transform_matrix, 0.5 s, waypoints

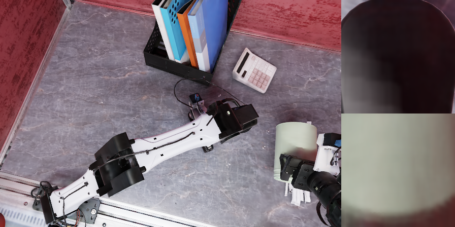R 266 -327 147, 55 1 -84, 0 -100 -1, 96. L 317 -57 38, 17 13 -98, 57 -82 -1, 33. Camera 141 12 745, 29 6 -96, 22 -97 1
right matrix: 0.838 0.001 0.546 0.266 -0.005 -1.000 0.010 -0.327 0.546 -0.011 -0.838 0.147; gripper: 0.096
left matrix: 0.804 0.571 0.166 0.317 0.556 -0.821 0.132 -0.057 0.212 -0.014 -0.977 0.038; gripper: 0.033

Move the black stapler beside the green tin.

right matrix: 0.836 -0.008 0.548 0.266 -0.011 -1.000 0.002 -0.328 0.548 -0.008 -0.836 0.148; gripper: 0.076
left matrix: 0.783 0.594 0.183 0.311 0.575 -0.804 0.152 -0.067 0.237 -0.014 -0.971 0.032; gripper: 0.014
